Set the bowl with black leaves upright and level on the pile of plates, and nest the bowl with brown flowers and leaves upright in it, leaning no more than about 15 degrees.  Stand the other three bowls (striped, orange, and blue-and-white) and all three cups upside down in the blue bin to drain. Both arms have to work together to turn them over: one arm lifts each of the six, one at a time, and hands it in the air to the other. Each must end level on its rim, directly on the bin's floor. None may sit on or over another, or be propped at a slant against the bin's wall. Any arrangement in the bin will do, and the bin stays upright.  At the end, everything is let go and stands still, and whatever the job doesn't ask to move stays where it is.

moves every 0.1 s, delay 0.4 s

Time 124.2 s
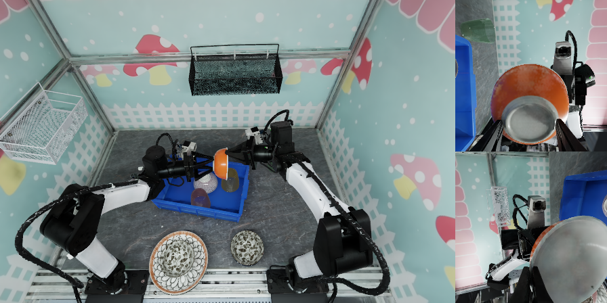C551 R497648366405522524521598496004 L486662365598504519505400498054

R497499499 L499500500499500500483
R498498499 L500500500499500500486
R498498499 L500500500499500500486
R498498499 L500500500499500500486
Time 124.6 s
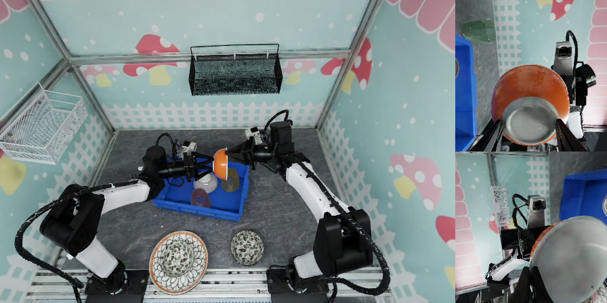C551 R496648365405522523521598495004 L486662365598505519505400498053

R498499499
R498499499
R498498499
R498499499
R498499499
R498499499
R498499499
R498499499
R498499499
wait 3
R499499499500499500521
R499499500500499500521
R500500500500500500516
R506504504497502499500
R506504504497503499500
R506505504497503499500
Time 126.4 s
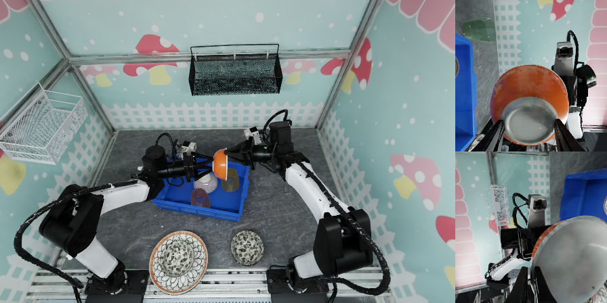C551 R495647365405521522521598497015 L485662365598505519505400500052

R515502502498505500500 L496499500504498502490
R523500499499508500500 L492500500505496505490
R532503490499510497500 L483502499507494511490
R537507479500511493500 L476503499509492516490
R533518469497509488500 L472503498511491518490
